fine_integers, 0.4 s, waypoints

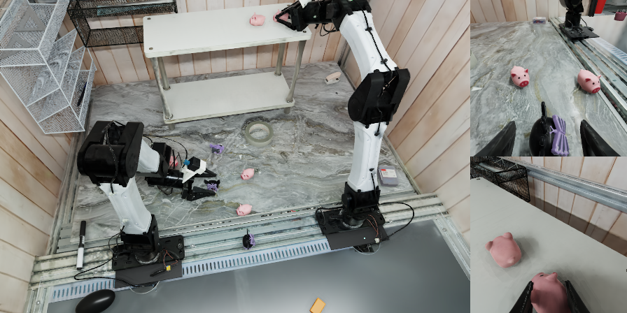R 545 -185 366, 67 64 -38, 70 -72 1, 31. L 173 100 42, -17 -95 -27, -98 18 0, 64. Camera -285 108 831, 57 -10 -81, -17 -99 0
54505,-18483,36552,-21396,-8760,-14437,3098,17297,10029,4200,12580,-15017,9495,6350

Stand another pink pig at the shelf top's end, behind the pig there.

54506,-18482,36520,-21400,-8758,-14428,6740,17313,10017,4226,12512,-15069,9564,2718
